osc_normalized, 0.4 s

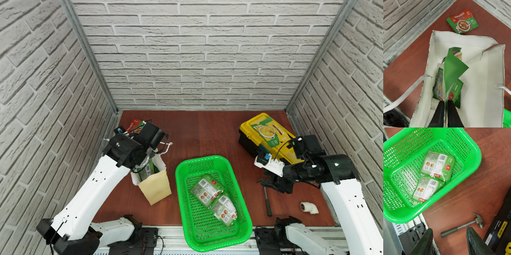R 154 -209 251, 22 48 -85, 90 -43 0, 40. L 229 271 286, 50 34 -80, 63 -77 8, 3. Camera -121 59 883, 63 1 -78, 1 -100 0

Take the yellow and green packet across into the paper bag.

[0.000, 0.000, 0.000, 0.000, 0.000, 0.000, 0.11, -0.002, -0.002, -0.215, -0.003, 0.234, 0.045, 0.99]
